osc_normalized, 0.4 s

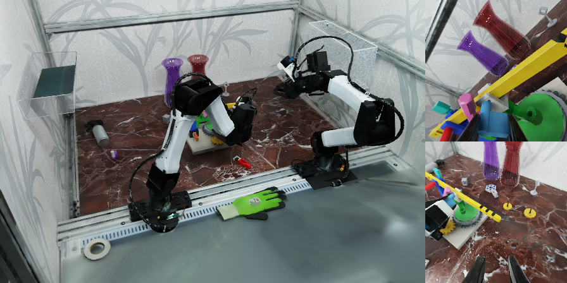R 245 -224 220, 72 52 -46, 59 -81 0, 25. L 301 -9 124, 99 14 -8, 3 -65 -76, 29. Camera -805 397 861, 76 -26 -60, -32 -95 0

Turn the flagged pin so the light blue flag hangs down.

[0.000, 0.000, 0.000, 0.000, 0.000, 0.000, 0.44, -0.005, 0.003, -0.011, 0.413, 0.004, 0.000, 1.00]
